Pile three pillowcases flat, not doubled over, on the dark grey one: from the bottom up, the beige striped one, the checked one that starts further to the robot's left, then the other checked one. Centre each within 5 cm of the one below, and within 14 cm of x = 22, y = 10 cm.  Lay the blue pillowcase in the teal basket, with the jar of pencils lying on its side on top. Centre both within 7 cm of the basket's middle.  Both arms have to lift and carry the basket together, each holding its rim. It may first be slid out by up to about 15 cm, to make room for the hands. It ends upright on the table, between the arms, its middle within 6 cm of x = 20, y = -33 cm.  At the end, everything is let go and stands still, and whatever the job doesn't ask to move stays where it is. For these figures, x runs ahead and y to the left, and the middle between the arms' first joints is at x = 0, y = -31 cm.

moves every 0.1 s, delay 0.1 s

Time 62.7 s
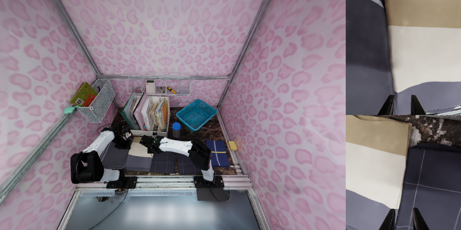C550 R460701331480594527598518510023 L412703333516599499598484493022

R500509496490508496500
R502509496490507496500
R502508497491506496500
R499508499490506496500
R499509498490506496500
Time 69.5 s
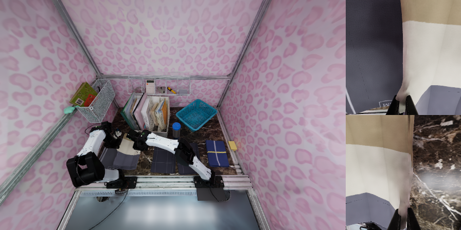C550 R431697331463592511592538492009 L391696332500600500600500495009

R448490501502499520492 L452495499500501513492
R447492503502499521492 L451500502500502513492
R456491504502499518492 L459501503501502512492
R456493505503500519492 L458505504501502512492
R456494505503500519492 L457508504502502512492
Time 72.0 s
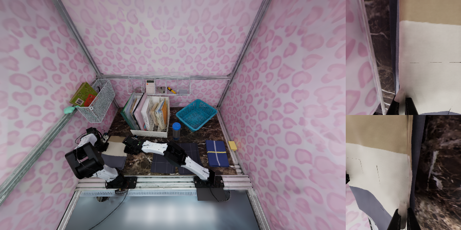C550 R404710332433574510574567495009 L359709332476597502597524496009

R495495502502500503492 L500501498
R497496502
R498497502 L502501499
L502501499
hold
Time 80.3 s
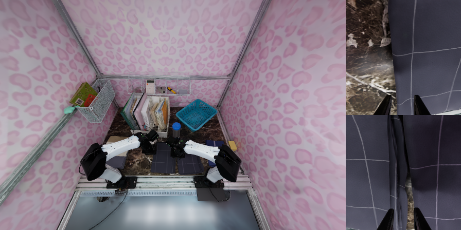C550 R502709321486599508599514494026 L462709324516599498599484494029

R494520507 L497521501
R495516506 L496517501
R495514505 L496514500
R495513505 L495513500
R496514504 L494514498
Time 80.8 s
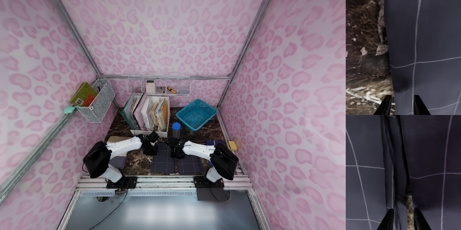C550 R502714322486599509599515493026 L462714325517599499598483494029

R496514503 L493514498
R497514503 L493514497
R497513503 L493512498
R497510503 L493510497
R498508502 L493508497
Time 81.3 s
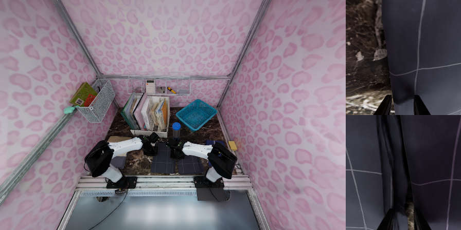C550 R501717322485598510598516494026 L463717325517599500598483494029

R499508502 L493507497
R500508501 L492507496
R500508501 L492507496
R500507501 L492506496
R501506500 L493505495498501502500
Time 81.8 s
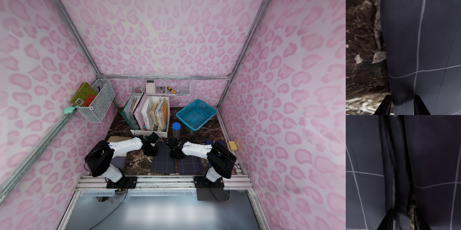C550 R501718323484598510598516494026 L463717326519598500598481494029

R501506500 L493505495498501502500
R501506500 L493504495498501502500
R501506500 L493504495498500503500
R501506500 L493504495498500503500
R501506500 L493504495498500503500
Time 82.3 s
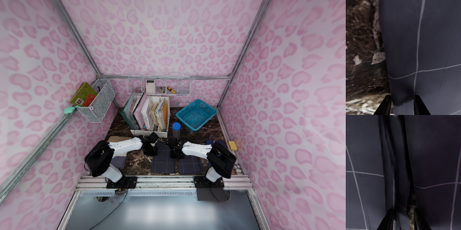C550 R501718323484598510598516494026 L463717326519598499598481493029

R501506500500501499474 L494504496499500503471
R501506500499501499474 L494504496499500503471
R500505501500501499491 L497504495498500501487
R499505500499500499492 L500501495498501500492
R499505500499501500492 L499501495498501501492
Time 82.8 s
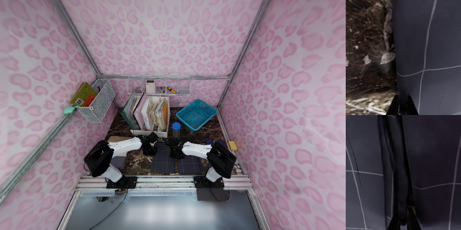C550 R501718323485598510599516494009 L461717326517599500598483494009

R499505499 L499501495498501501492
R499505500 L499501495
R499505500 L500501496
R499505500 L500501496
R499505499 L500501496
R499505499 L500501496
R499505500 L500501497
R499505500 L500501497
R499505500 L500501497
R499505499 L500501497
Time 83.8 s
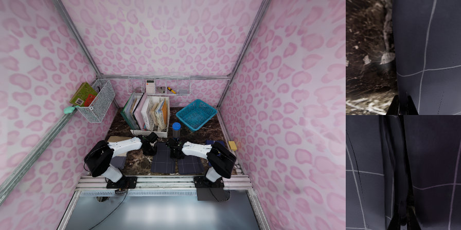C550 R501718323485598510599516495009 L461717326517599500598483494009

R499505500 L500501497
R499505500 L500501497
R496490499 L500488496
R493475497 L500475495
R487459497 L497462495
R482447500501503500492 L494450496
R473446501503503501492 L486448498
R469450501503503501492 L478452498
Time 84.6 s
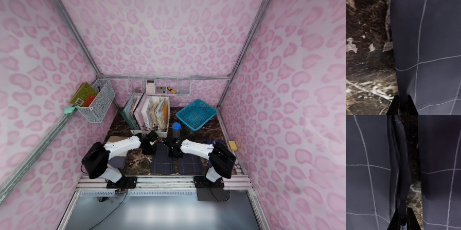C550 R495706322485599507599516495009 L460707325516599499598484493009

R469462500502503499492 L467461496
R469473501501504497492 L461466497
R480486502501504496492 L472474498
R478487503502504497492 L472475500502501499492
R473485505503504498492 L469476502
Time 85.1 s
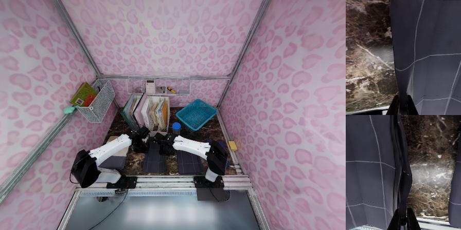C550 R483696321483598506598517495009 L449699324515599497599485495009

R476486506504503499492 L474478502
R471486508504503501492 L470478503503501500492
R470487508503503501492 L467479504503502500492
R473488509504503501492 L472481505503501500492
R469489509504503502492 L468481505504501501492
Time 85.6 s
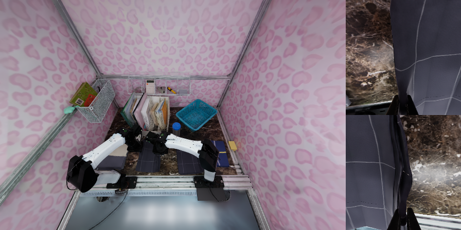C550 R470693322482598507598518495009 L435695325514599496599486497009

R468490508503503502492 L465482505504502502492
R471491509504503502492 L469483505504501502492
R469492510503503503492 L467483505504502502492
R469492509503503503492 L464483506504503503492
R461489511503503504492 L458483507504502504492
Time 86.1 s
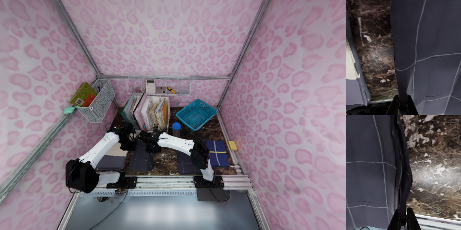C550 R460692324480598507598520496009 L426694326513599496599487497009

R460490510503503505492 L457483506504502505492
R461492508502503505492 L456485504503503506492
R461494507502503506492 L454487504502503507492
R458495507502502508492 L451489503502503509492
R456496506502502510492 L450491503502504511492
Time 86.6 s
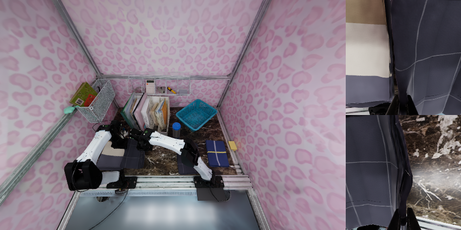C550 R441690328472596508596529496009 L408691330510600499600490498009

R460497506502502511492 L454491502502504511492
R457497506502503514492 L452492503502503512492
R453496508502503517492 L449493504502503514492
R452495508503503518492 L451493505503502514492
R448494510503503519492 L448493506503502516492
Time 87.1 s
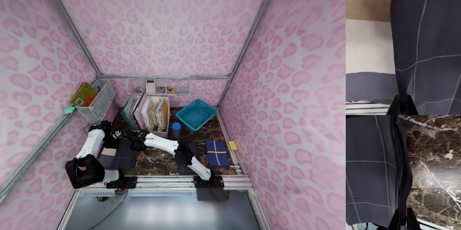C550 R429692327462592507592538496009 L394692330502600497600498497009

R446494510503503521492 L446493507504502516492
R450492510503503520492 L450493507504501516492
R453496509503503519492 L449496507504501516492
R453499509503503519492 L449500507504501516492
R462496508504503516492 L458499506504501514492
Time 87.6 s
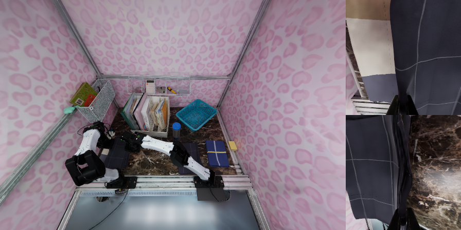C550 R415695328447585507585553496009 L380694331491600498600509496009

R467499508503503515492 L463504505503501513492
R472500507503503514492 L467506503502501512492
R474505507503502513492 L467509502502499511492
R480503506503502510492 L472503501502499510492
R482502506503502509492 L475501502502499509492
